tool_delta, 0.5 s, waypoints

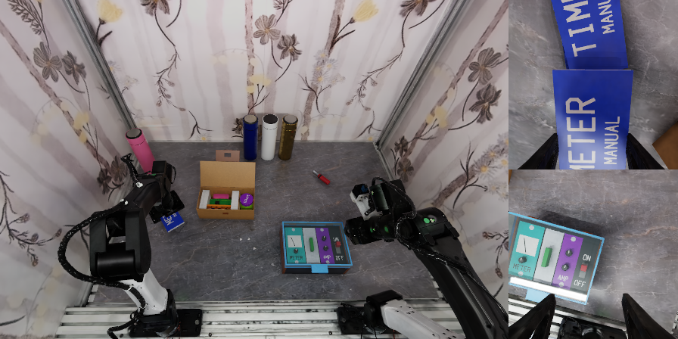R 310 672 322, -11 91 39, 97 0 26, 68. L -301 820 449, -13 98 16, 80 1 60, 63. Camera 882, 1 78 62, 100 -1 0

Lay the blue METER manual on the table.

R500500500500500500501 L378504481501505492494
